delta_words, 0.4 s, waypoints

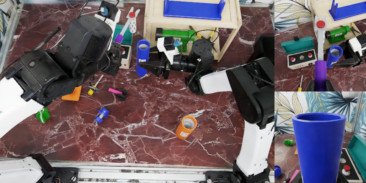R 23 669 414, -99 0 13, 13 0 99, 39. L -56 502 348, 32 60 73, 91 0 -40, 17. Camera 822, 1 91 41, 100 -1 0

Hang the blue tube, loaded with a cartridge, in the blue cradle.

R right 0 tipaway 0 close 39 L right 26 up 6 near 31 tipnear 1 ccw 3 tipleft 2 close 17
